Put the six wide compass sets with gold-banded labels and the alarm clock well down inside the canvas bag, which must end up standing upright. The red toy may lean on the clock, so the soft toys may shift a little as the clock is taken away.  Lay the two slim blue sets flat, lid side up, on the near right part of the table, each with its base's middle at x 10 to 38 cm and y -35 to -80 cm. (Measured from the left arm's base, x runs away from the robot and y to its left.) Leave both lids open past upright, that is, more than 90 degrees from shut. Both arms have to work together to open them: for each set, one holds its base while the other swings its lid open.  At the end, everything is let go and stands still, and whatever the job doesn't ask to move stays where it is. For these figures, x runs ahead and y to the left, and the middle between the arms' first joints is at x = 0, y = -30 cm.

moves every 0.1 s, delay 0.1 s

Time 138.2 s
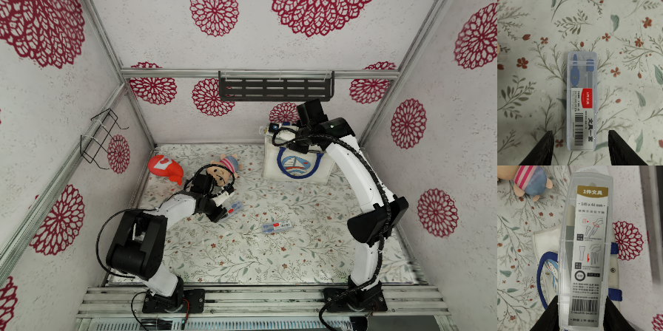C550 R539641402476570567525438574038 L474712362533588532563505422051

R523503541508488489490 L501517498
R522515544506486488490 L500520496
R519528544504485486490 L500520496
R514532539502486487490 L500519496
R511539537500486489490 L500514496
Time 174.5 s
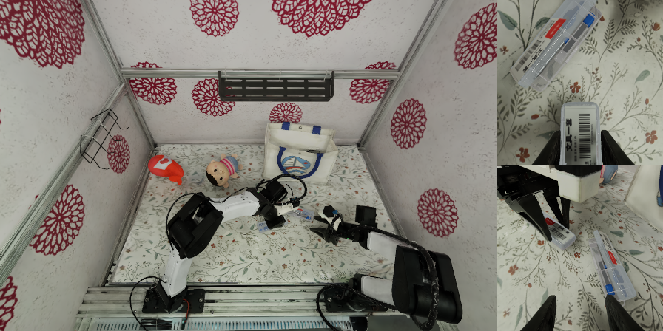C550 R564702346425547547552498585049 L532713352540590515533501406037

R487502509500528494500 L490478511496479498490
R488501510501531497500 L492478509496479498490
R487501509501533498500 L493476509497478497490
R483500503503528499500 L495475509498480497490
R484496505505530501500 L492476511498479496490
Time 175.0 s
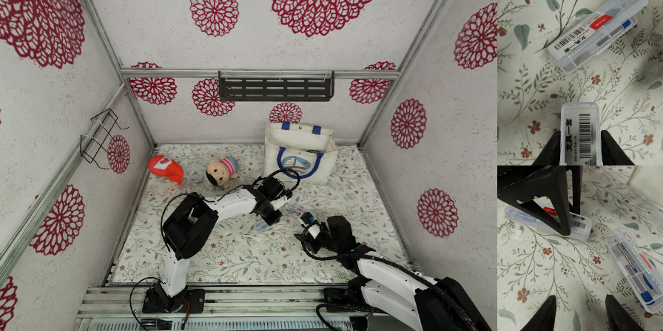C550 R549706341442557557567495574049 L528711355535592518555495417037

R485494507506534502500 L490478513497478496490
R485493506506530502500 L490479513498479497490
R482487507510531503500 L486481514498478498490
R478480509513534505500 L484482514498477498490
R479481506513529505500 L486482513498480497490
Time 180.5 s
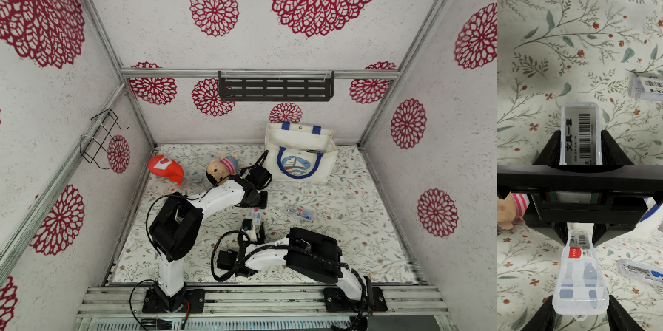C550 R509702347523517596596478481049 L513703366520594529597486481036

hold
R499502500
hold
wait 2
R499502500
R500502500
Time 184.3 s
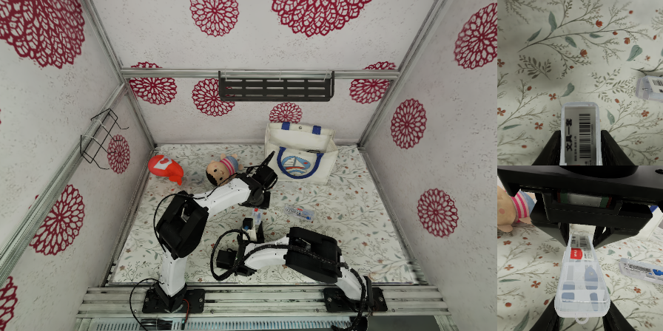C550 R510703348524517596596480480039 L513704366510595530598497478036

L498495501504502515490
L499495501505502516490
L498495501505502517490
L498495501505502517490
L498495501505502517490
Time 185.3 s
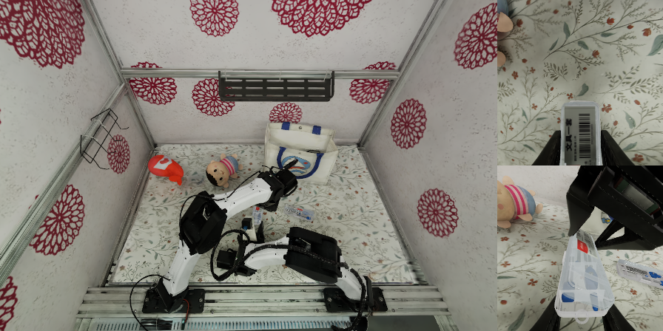C550 R510703347524517596595475481039 L514702367478590538590534474036

R499498500501500503490 L499495501504503518490
R499497500 L499495501505503518490
R500497500 L500494501505503518490
R500497500 L500494501505503517490
R500497500 L500494501505503516490
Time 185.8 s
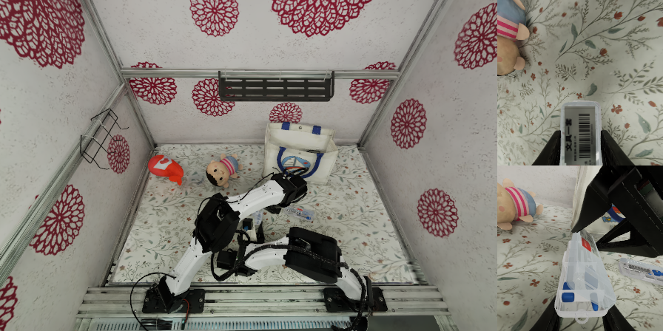C550 R510703348524517596596478480039 L515702367461582543580553472036

R500497500 L500494501504502513490
R500497500 L500494501504502511490
R500497500 L500495502504502508490
R500497500 L500495502503501505490
R500497500 L500495502503501504490
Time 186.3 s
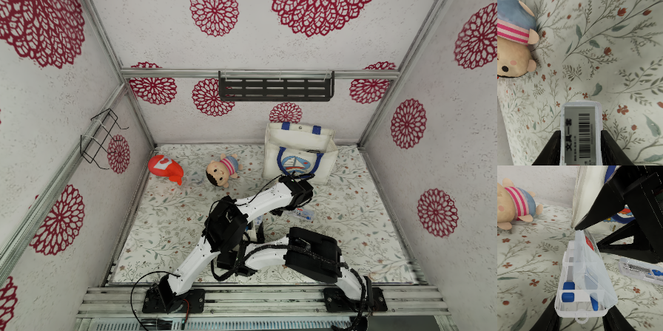C550 R510703348524517596596478480039 L515702367453576545573563472036

R500497500 L500495502503501503490
R500498500 L500496502503501503490
L500497502503501502490
L500498502
L500498502
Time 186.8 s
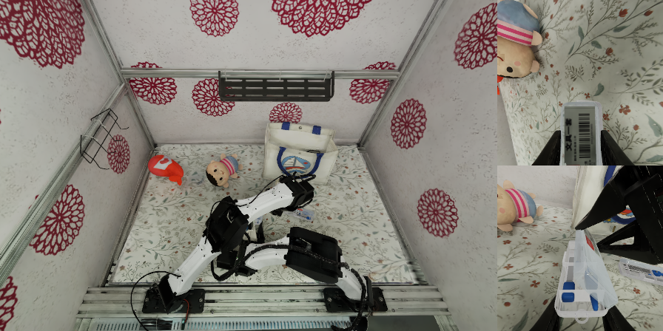C550 R510702348523517596596479480039 L515701367451574547571565472036

L500499502
hold
hold
hold
L500500501500500500521
L500500501500500500521
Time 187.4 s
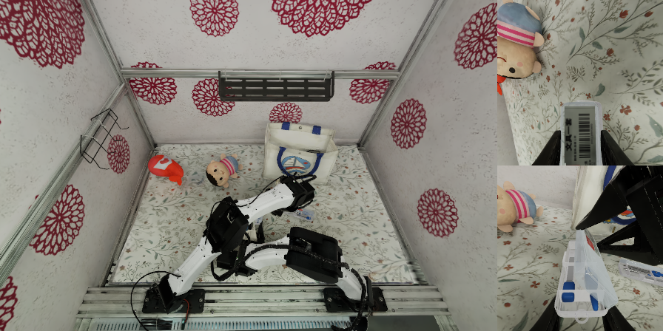C550 R510702348523517596596479480039 L515701367451573548570565472037

L500500501500500500520
L499500498
R501503501 L498500497
R501503501 L498500496
R501503501 L498502496497499495500
R501503501 L498504496495498490500
R501503500 L498506495494497483500
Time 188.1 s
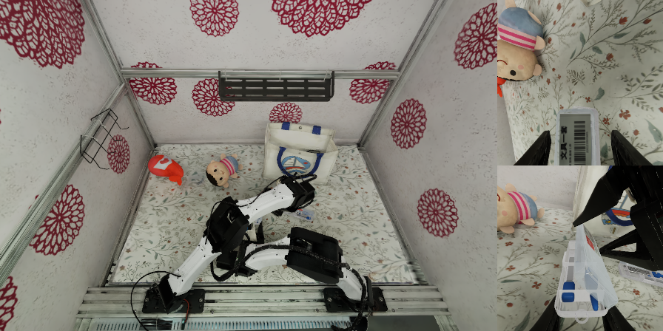C550 R509702347523516596596479481039 L515702367451572549571566473057

R500503500 L500500497494496475500
R500502500 L505494498495495469500
R500502500 L509492501496496466500
R500502500 L511493502497496468500
R500502500 L511496501497497471500
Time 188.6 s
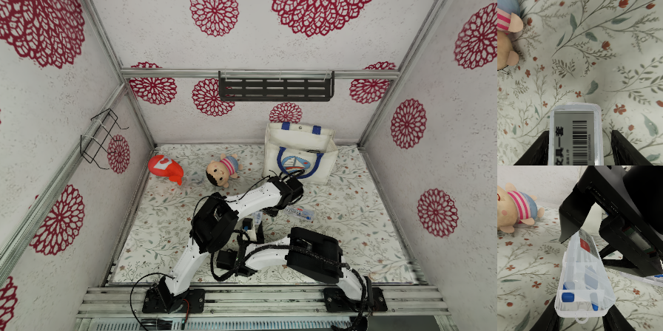C550 R509702347523516596596479481039 L512706366466585540584547473057

R500502500 L513495501498499479500
R500502500 L513493501499500485500
R501502500 L520488500500501489500
R501503499 L524484497500501491500
R500502499 L530481496500500492500
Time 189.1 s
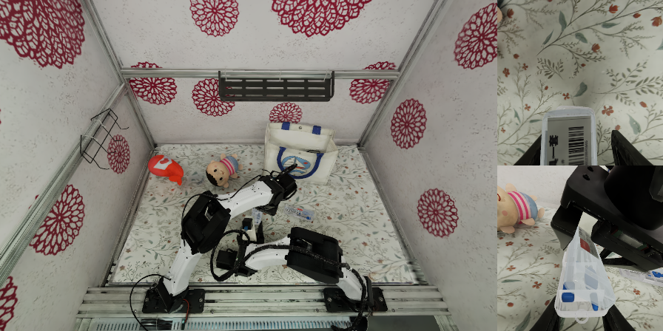C550 R509702347523516596596479481039 L514707366479590537591532474057

R501502500 L533484495500500494500
R501502500 L532492490498500496500
R501502500 L527497488496499499500
R500502500 L515499489496498499500
R500502500 L506499492496498499500
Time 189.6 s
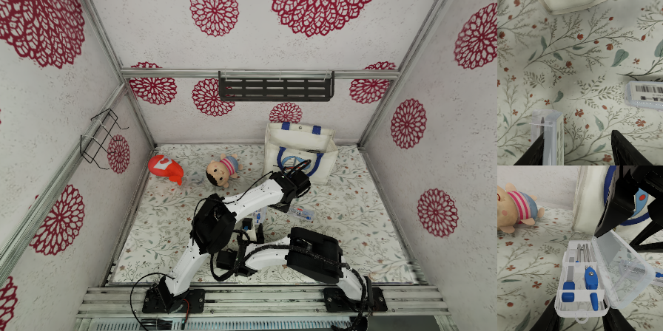C550 R509702347523516596596479481039 L526701366484590540592529473057

R500502500 L498487495497498498500
L497474499497499498500
L501462502498499497500
L503457501498499498500
L499474498496499500500
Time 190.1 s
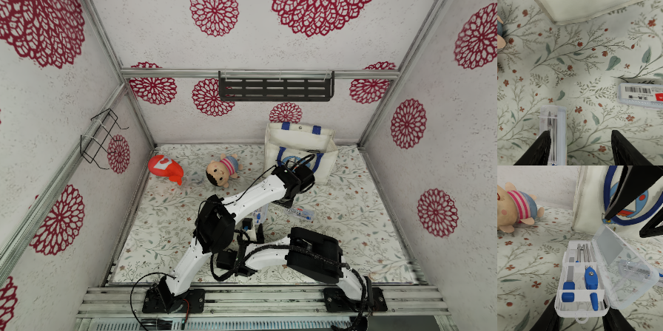C550 R509702347523517596596479481039 L529691367485590541593527475057

L494493494494499502500
L490506491493500504500
L493508493494499502500
L496505496496499500500
L498503497497499499500
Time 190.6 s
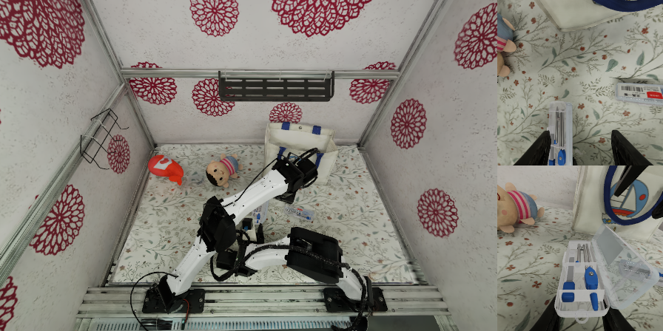C550 R509702347523517596596479481038 L528686367484590540592528474057

L498503498497499499500
L498502499
L498502500
hold
hold
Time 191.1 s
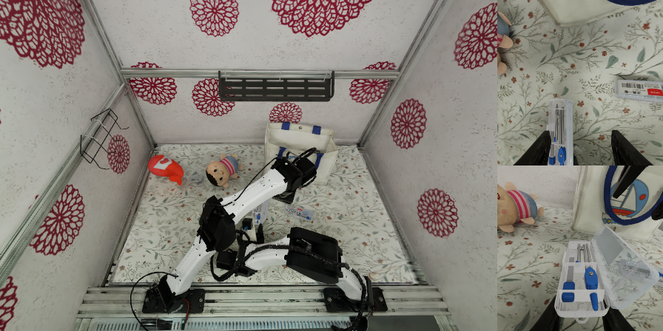C550 R509702347523517596596479481038 L528687366484591537593527474057

hold
hold
L501496496503504496460
L502491492506508493460
R508500487500497503490 L503481488510512488468
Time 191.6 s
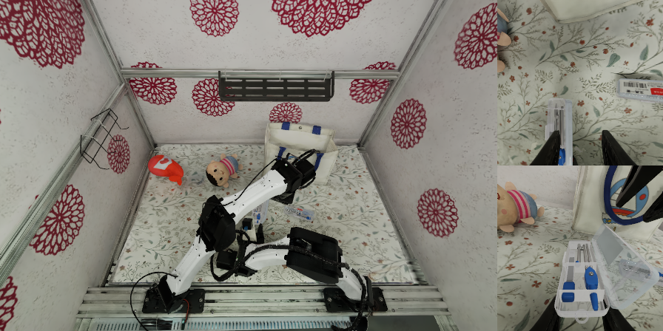C550 R509702347523517596596479481038 L526691365482592535592528473028

R516499475500493505490 L513460490516516480489
R518498474500493505490 L519454497517514479500
R520490475501493510490 L523456497517515479500
R521486480502494515490 L524465496515515481500
R529489480501494514490 L518474491513515484500
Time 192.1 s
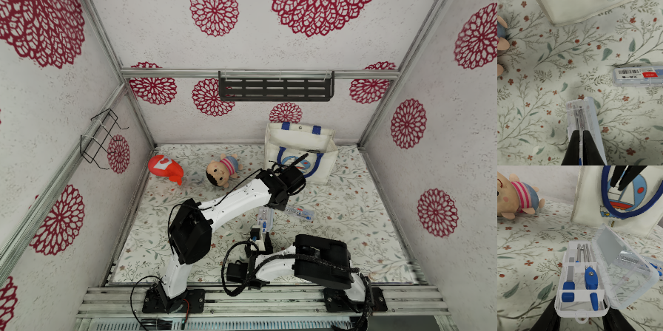C550 R517705339516518597597479488038 L523686360498589545591520465003

R534491488501497513490 L518470491514515483500
R534491494501499513490 L520464492515515482500
R538491500501501513490 L520461492515515481500
R526492500501501510490 L520464497513512484500
R527490507501505510490 L519467497512511485500
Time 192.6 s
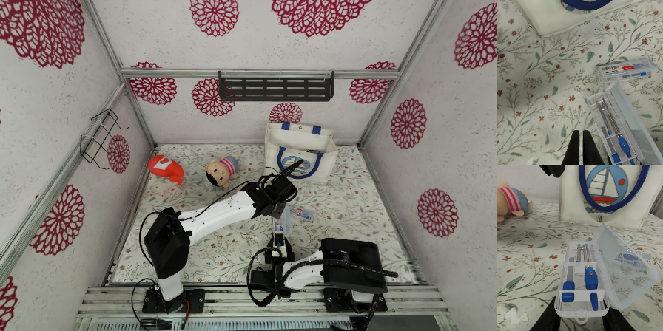C550 R533703334511519598599489491038 L523684354515584551588513454003

R529489512501507509490 L518470496512511486500
R542489516501510508490 L515472492512512486500
R533490512501508507490 L514470493510510488500
R530490513501509506490 L515469498509508489500
R532491514501510505490 L516471501508506490500
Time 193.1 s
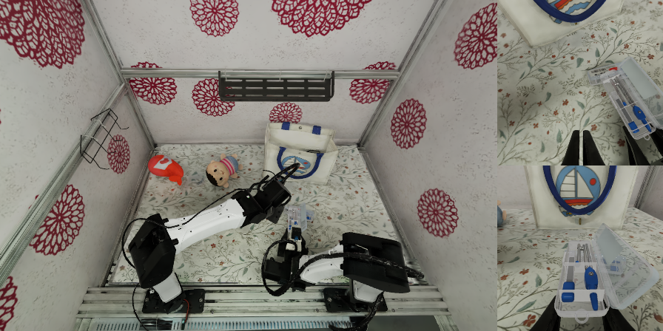C550 R545701339519519596598496481038 L524682352526580554584508447003

R542490518500513504490 L513475501507505492500
R534491513501510504490 L511477500507504493500
R532494512500510504490 L510478500506504494500
R534497511500511503490 L509480499505503494500
R543498514499514503490 L506486500504502496500
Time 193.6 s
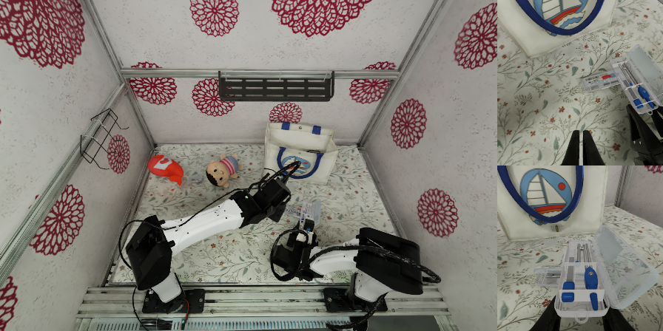C550 R558699344533520592594500466038 L526678352532576557583507444003

R533497510500510503490 L504492501502501498500
R532500508500510503490 L502498501
R533503508500511503490
R542505510499514503490
R532503507500510502490
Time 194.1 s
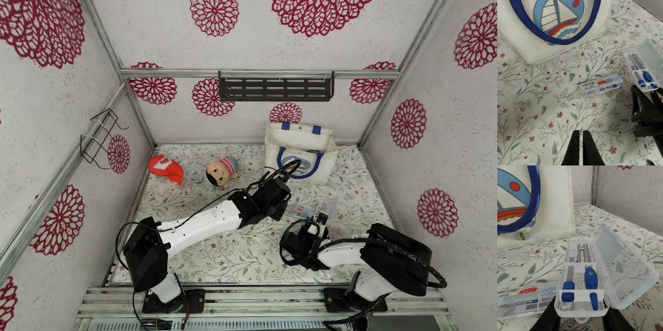C550 R573700349549522584586500450038 L528675352535573558582506443003

R530504506500510502490
R531505507500511503490
R538507508500514502490
R542512507498516501490
R540515507498515500490
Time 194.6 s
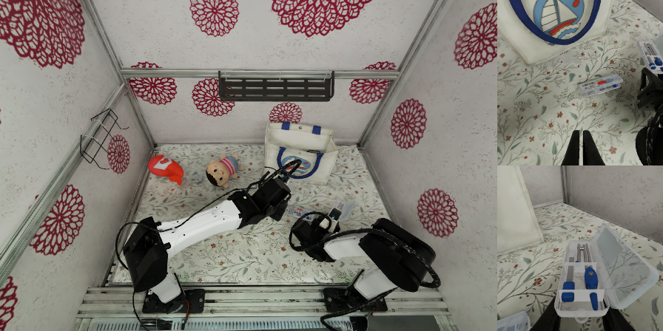C550 R588702352564524573575499434038 L528675352535573558582506443003

R536513507499514501490
R528516507501511502490
R521519507502508502490 L499502500
R511520506502504502490 L499503500
R505518505503502502490 L499503499
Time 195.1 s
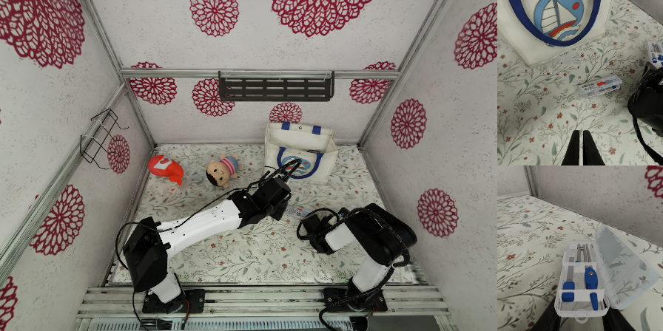C550 R601711353577526558562493422038 L528675352536573558582505443003

R500508504505500503490 L499503499
R499502503505500503490 L499503500
R500501502503500503490 L499502500
R500500500
hold
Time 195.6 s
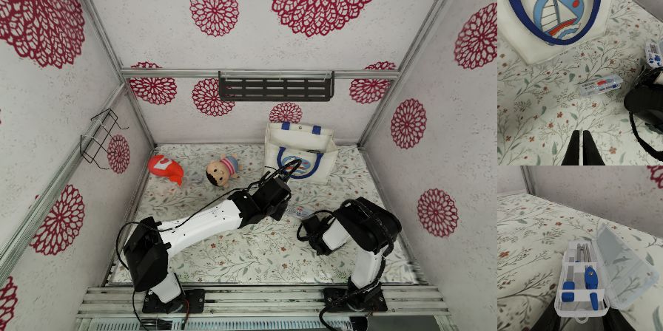C550 R601714355578525558561495421038 L528675352535573558582506443003

hold
R501500500501500502514
R501500500501500502510
R501500499501500501509
hold
hold
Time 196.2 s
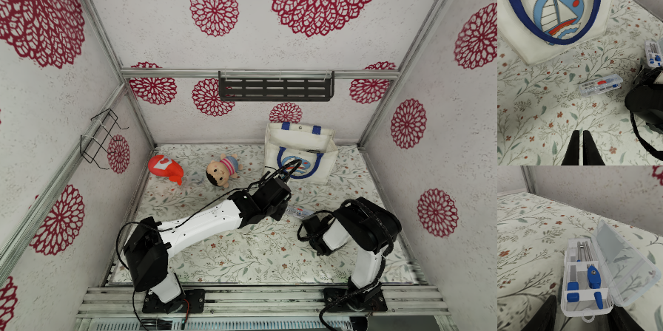C550 R601715355577526558561496421048 L528675352535574558582506443003

hold
hold
hold
R491495493
R482491485
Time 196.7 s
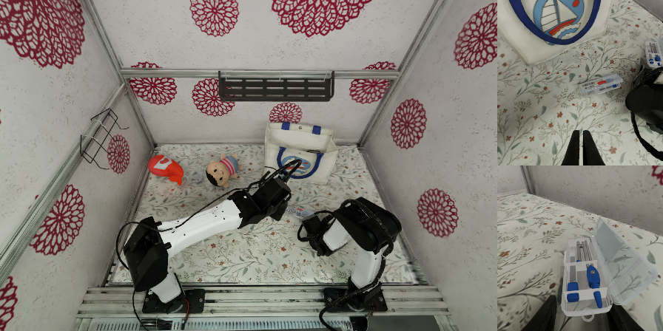C550 R601715354577526558561497421048 L528675352535574558582506443003

R475487480500498499500
R475484476500498498500
R483480472495493496500
R486475472492488496500
R486472478490483497460
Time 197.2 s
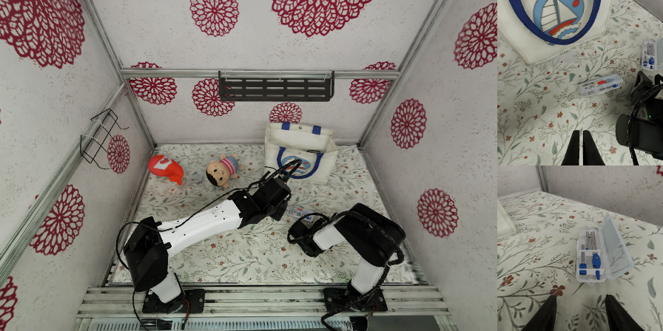C550 R590710349571529564567501426048 L528675352535574558582506443003

R484477484488480498460
R483490489484477496477
R481499492482474495500
R479506496484473495500 L504514501
R476508500486473497500 L509529503
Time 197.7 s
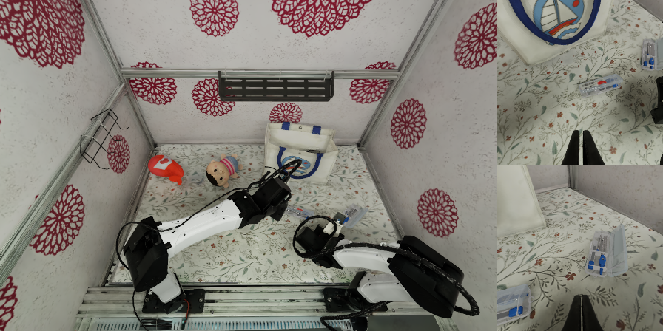C550 R585701345552536577583499444002 L528675352535574558582506443003

R478508502489478497500 L509532503
R479507504491479498500 L512538504
R480506505492480499500 L515535505
R481506506493479500500 L518535508503499496500
R481504508494479501500 L519539508503499496500
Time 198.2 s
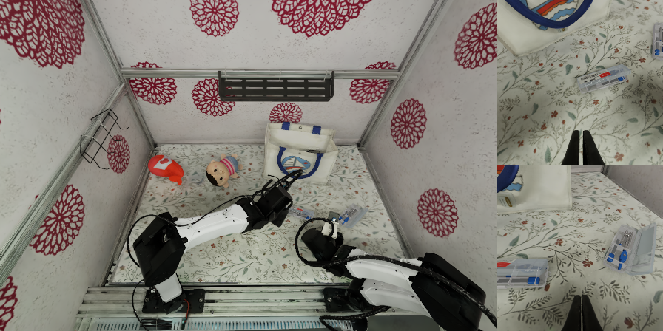C550 R579704345533545583594492467002 L530689352533576556581507442003

R480503509494478501500 L518540509503499496500
R479502509495478501500 L518538509503499496500
R478501509495476501500 L518534510504498496500
R479502509496476501500 L517529509504498495500
R480501508496478501500 L514524508504498496500
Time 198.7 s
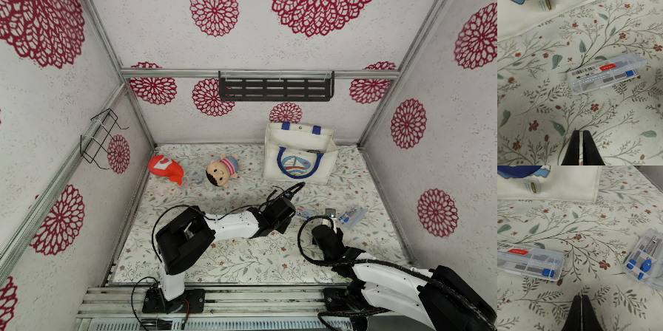C550 R576706348515552584599492487002 L535707354533576555581507442003

R480500507498481501500 L510516507503498496500
R479500508498477502500 L506507507503498497500
R479501510498475503500 L504501505503498497500
R482501508498478502500 L502499504503498498500
R478502507499477502500 L500500503502498499500
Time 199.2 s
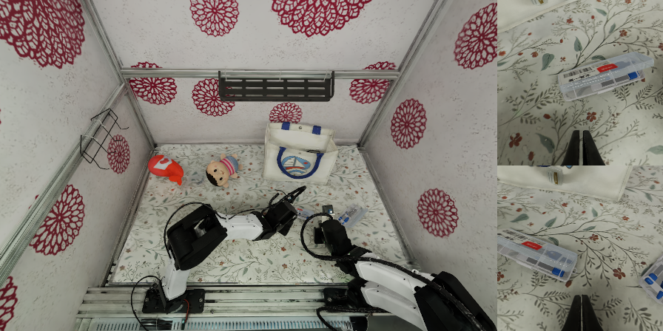C550 R574708351499557582600493506002 L538713355535575556581506442003

R478501506500477503500 L499501503
R481501507500478503500 L499502502
R482499506501480503500 L499502502
R480498505502480503500 L499503501
R480498506503479504500 L499503500
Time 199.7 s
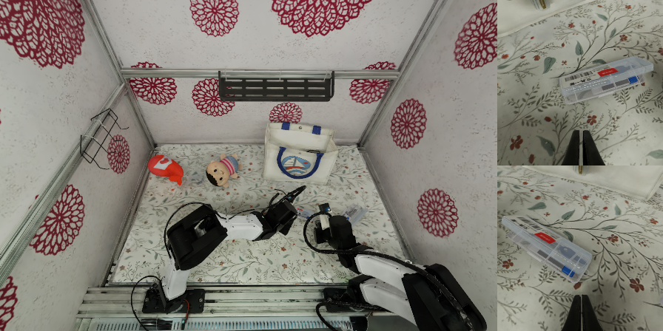C550 R572711353483561578597496525002 L539712356535574558582506443003

R482497507503481504500 L499502500
R485495506504485503500
R485490506505488503500
R487488506505491503500
R490490506504494502500
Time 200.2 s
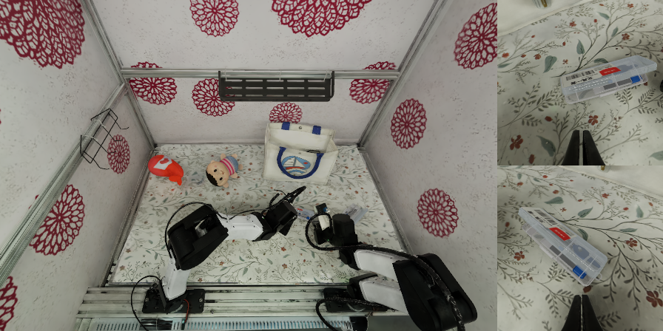C550 R570713353471561574593498538002 L538713356535574558582506443003

R491491506504495502500
R491491506504496502500
R493492506503497502500
R494493505503498501500
R496495503
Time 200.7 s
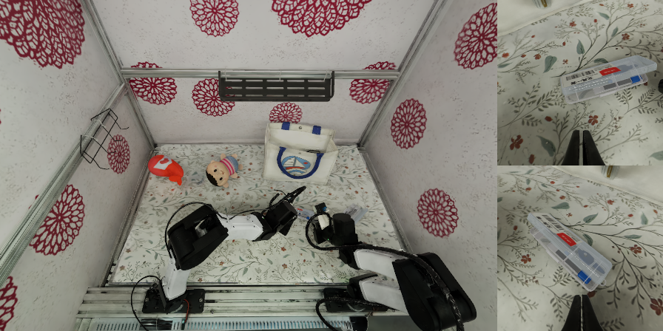C550 R568711354468559574591499541002 L538713356535574558582506443003

R498498501
hold
hold
hold
hold
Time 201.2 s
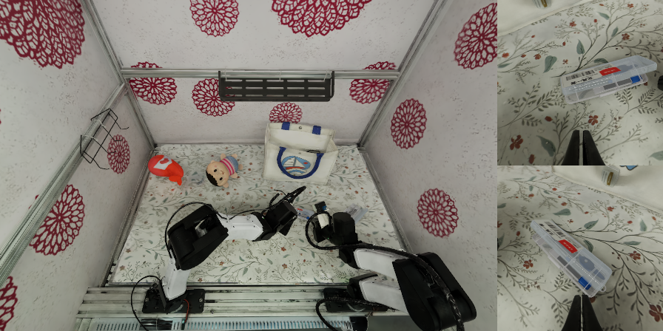C550 R568710355467557575591498541002 L538713356535574558582506443003

hold
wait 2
R500503503
R499506506
R497507510 L503504502
R497504513 L506508505
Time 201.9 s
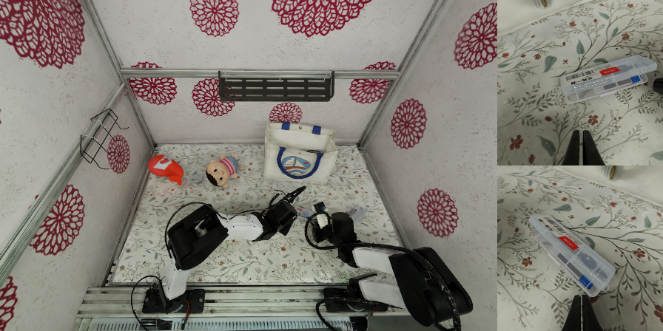C550 R567713355467560573591499542002 L538713356535574558582506443003

R496500515503500501500 L509511508
R497499516504501501500 L513509511
R498498512503501501500 L515499511502500497500
R498499510503501501500 L516493513503500495500
R498500508 L514491514503500495500
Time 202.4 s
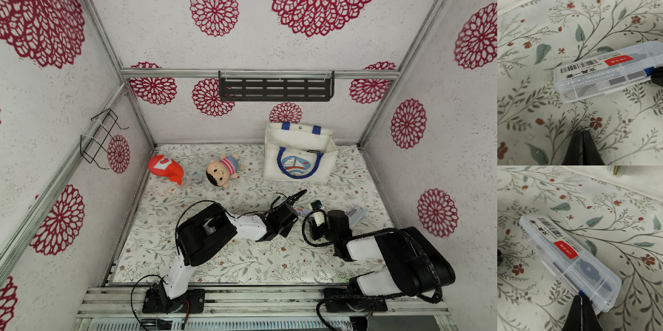C550 R566715359467560573591499542002 L539720356532576556582508443003

R498502507 L513493515502500496500
R499502505 L511494513502500497500
R501502502 L509494513502500497500
R502502500 L508493514501501497500
R502502500 L509492516501501497500
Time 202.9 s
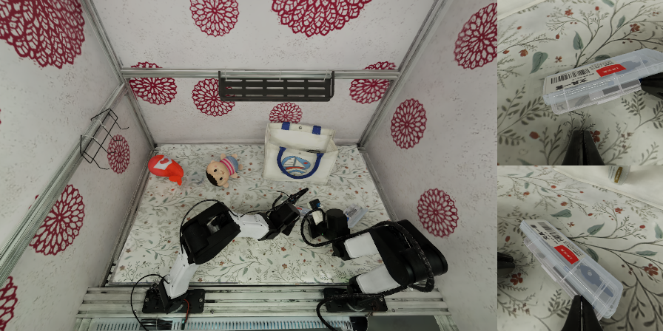C550 R565715361466557574590498543002 L542720359533575557582507444003

R502502500 L509492517502501497500
R502502500 L508493513
R502502500 L506494508
R502502500 L506493506
R502502499 L506492506
